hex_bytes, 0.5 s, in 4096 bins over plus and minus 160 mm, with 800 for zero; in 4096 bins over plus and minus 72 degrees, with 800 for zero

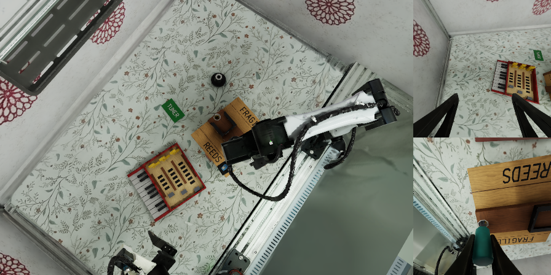R 135 829 112, 1 100 0, -51 0 86, 24. L -173 757 -151, -57 64 51, 67 1 75, 89. Camera 985, 0 98 19, 100 0 0

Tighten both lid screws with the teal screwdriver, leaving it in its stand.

7FD80282C8017FD827DD48008008008008008000A0
